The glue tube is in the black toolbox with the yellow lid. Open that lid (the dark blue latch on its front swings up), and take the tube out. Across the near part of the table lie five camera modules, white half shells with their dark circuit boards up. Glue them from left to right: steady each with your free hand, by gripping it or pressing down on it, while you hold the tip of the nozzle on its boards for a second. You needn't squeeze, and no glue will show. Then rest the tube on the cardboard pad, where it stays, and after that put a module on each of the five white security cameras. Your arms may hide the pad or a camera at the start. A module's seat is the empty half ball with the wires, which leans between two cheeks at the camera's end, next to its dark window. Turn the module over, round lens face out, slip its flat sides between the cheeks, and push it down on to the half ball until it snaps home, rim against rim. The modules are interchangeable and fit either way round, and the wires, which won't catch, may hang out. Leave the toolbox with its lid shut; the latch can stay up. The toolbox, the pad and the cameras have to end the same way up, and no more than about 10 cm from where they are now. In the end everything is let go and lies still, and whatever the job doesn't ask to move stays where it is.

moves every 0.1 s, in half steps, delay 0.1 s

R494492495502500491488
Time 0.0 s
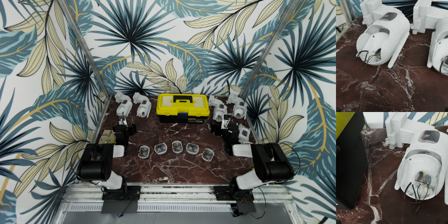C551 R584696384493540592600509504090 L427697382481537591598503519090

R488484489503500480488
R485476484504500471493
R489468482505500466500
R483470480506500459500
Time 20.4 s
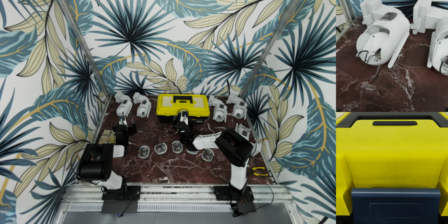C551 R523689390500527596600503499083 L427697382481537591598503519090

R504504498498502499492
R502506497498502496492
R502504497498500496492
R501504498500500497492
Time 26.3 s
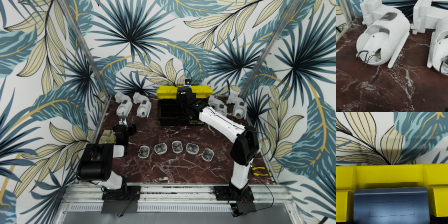C551 R525650408502543590600500497061 L427697382481537591598503519090

R488484566508496503500
R487484570509494504500
R488486573511494506500
R485490576510492503500
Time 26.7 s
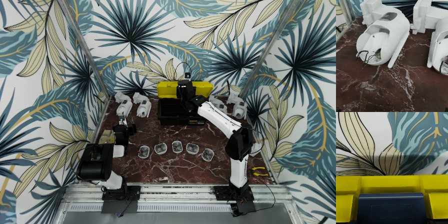C551 R526645417504538592600500496061 L427697382481537591598503519090

R484496578510492503500
R484502578510492503500
R483514557506490502500
R481518553506490502500
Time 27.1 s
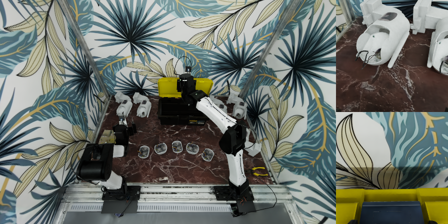C551 R527640427505531595600501495060 L427697382481537591598503519090

R480526550502490501500
R476560552492488494500
R471604548481486486500
R468628543474486481500
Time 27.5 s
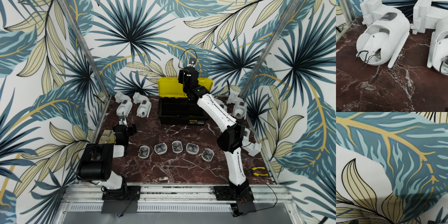C551 R528626432505517598599510493060 L427697382481537591598503519090

R466626539473484482500
R467612538476484485500
R468604536478484486500
R471606536478486486500
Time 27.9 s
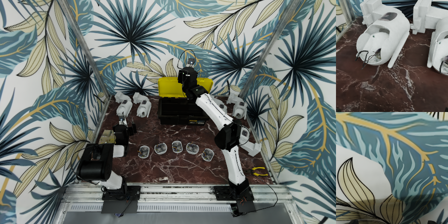C551 R528628436506516598599509493060 L427697382481537591598503519090

R470610537478486486500
R468616533475484484500
R467616528474484485500
R466614525474484485500
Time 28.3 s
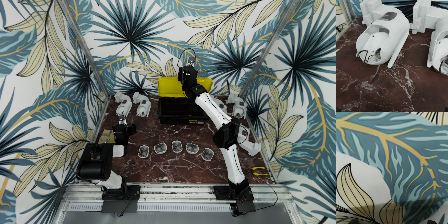C551 R529628438506514599599510492060 L427697382481537591598503519090

R466612522474484485500
R466614522472484484500
R466618522472484484500
R468612519474486485500
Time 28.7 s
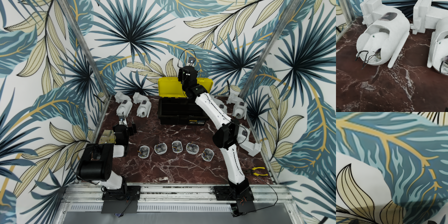C551 R528630439506515599599509493060 L427697382481537591598503519090

R477584510478488489500
R489548502486492492500
R493540500488496496500
R494540498488498496500
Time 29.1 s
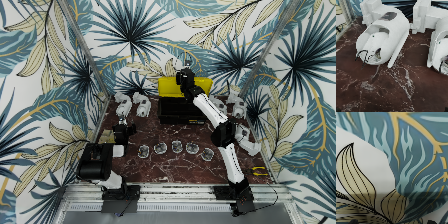C551 R526637441502520598600504497060 L427697382481537591598503519090

R496538499488498496500
R496538499488498496500
R498514496495498496529
R499488494502500497529
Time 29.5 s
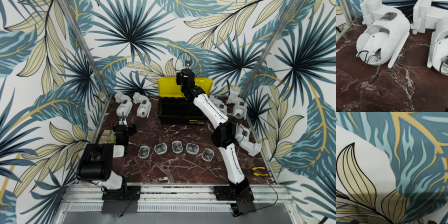C551 R525637441501521598600504498066 L427697382481537591598503519090

R501494496502502497516
R504494495
R508480493
R511466488505504504500
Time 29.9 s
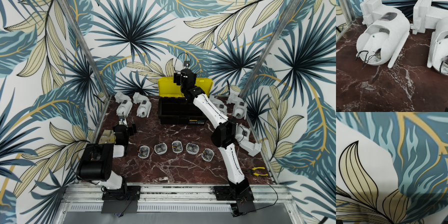C551 R524637441500520598600502500088 L427697382481537591598503519090

R509452474506504505500
R509440464508504506500
R509438447507504508500
R514432438508506509500
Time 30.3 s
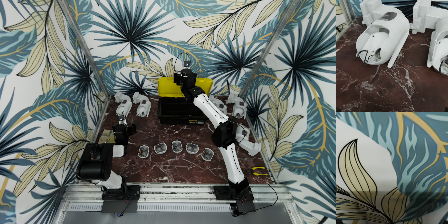C551 R525638440500522598600501500088 L427697382481537591598503519090

R512432424510506510500
R510430420512506511500
R511428418513506512500
R511426421513508512500
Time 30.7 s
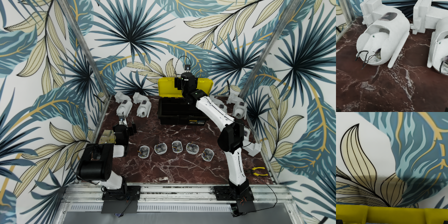C551 R526640430500527596600499501088 L427697382481537591598503519090

R512426427515508514500
R515424434516510515500
R516424442516510515500
R515426454518508513500
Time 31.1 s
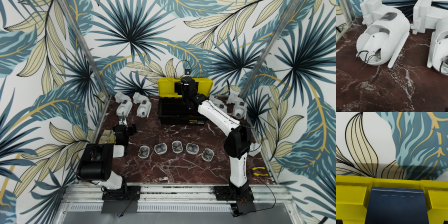C551 R525641421500531595600498501088 L427697382481537591598503519090

R512432461518508513500
R510436467516508512500
R507438470516508512500
R507436470516506512500
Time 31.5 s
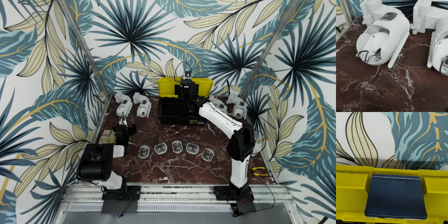C551 R525642417500532595600497501088 L427697382481537591598503519090

R510438470516506512500
R510434473516506512500
R510428477518508513500
R510426480519508514500
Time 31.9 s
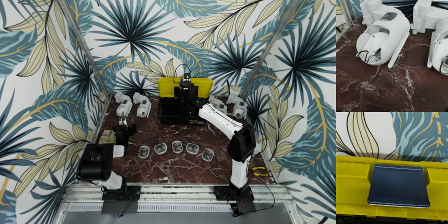C551 R525644415500533594600496501088 L427697382481537591598503519090

R512426481518508513500
R513426482518506513500
R512426484518506513500
R512426484518506513500
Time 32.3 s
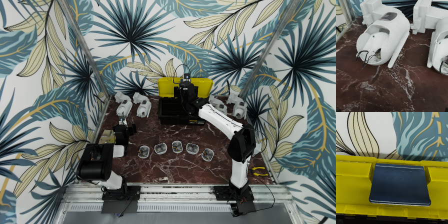C551 R525643415500533594600497501088 L427697382481537591598503519090

R511432486518506513500
R506452492514504508500
R503480500508504503500
R498504503
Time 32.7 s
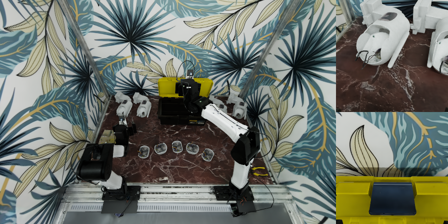C551 R526633412501525597600503498088 L427697382481537591598503519090

R496514505
R495516504
R495516504
R495516504
R495516504
R496514505
R496514505
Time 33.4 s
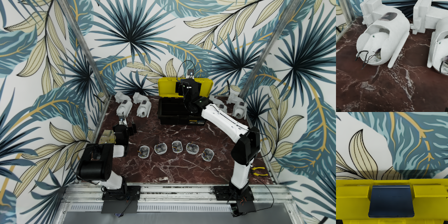C551 R527633412502524597600503497088 L427697382481537591598503519090

R498512503
R499506502
hold
hold
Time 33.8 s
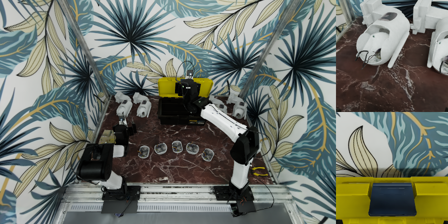C551 R526634413502525597600502497088 L427697382481537591598503519090

hold
R499516514507498500500
R500530530514498501500
R502544544513498500500
R501540553510498500500
R506516559509498502500
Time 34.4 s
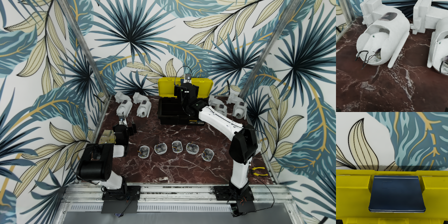C551 R525642416501523597600501498088 L427697382481537591598503519090

R507498560509498502500
R505480556509498504500
R505464554511498506500
R504460548511498506500
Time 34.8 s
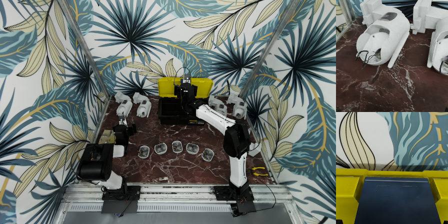C551 R526648425502523597600500498088 L427697382481537591598503519090

R504466548508498503500
R505476544
R507484540
R509488532
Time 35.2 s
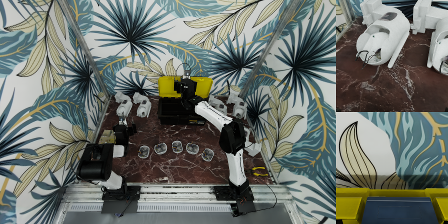C551 R525645432501520598600502499088 L427697382481537591598503519090

R509488522
R508488519
R508488519
R509486524502500501500
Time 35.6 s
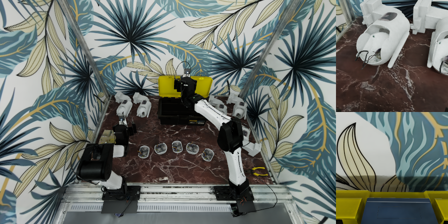C551 R525645435501520598600502499088 L427697382481537591598503519090

R511488526
R510488523502502501500
R509490514
R508490509
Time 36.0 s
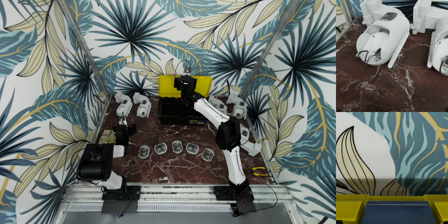C551 R526644438501519598600502498088 L427697382481537591598503519090

R508488506
R508488506
R508488506
R509490504
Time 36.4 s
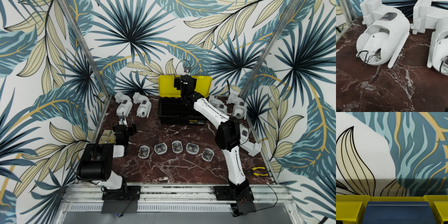C551 R526644438501519598600502498088 L427697382481537591598503519090

R508494503
R503498502
hold
hold
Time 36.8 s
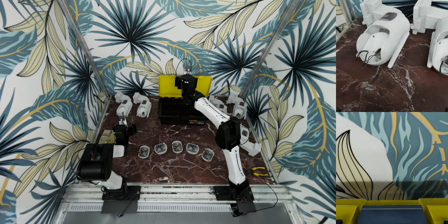C551 R527643439502519598600503497088 L427697382481537591598503519090

hold
hold
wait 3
R500478470504500501488
R500456440508500503488
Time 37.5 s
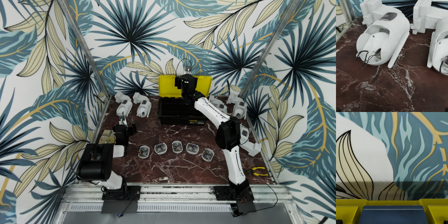C551 R527643439502519598600503498085 L427697382481537591598503519090

R499464424504496495493
R494448418505494494500
R490442430505488484500
R493460445500486473500
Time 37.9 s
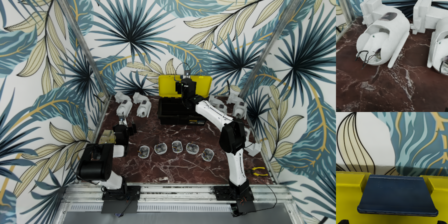C551 R526646430499524597600497501077 L427697382481537591598503519090

R495484456495482464500
R493504460490480457500
R488512459485476454500
R484510458485476454500
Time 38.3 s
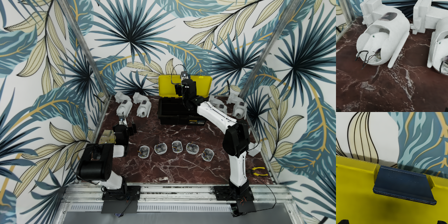C551 R524646426496528596598480509077 L427697382481537591598503519090

R485510456483474452500
R485510456483474452500
R488504456485474454500
R488494456486474455500
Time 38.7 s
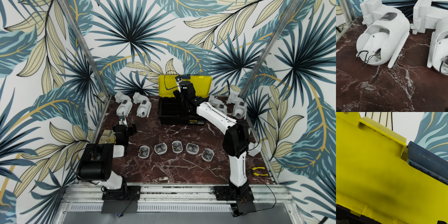C551 R522653422493540592588460524077 L427697382481537591598503519090

R488484456488474456500
R488478456490474457500
R490480457490474457500
R490488457488474456500
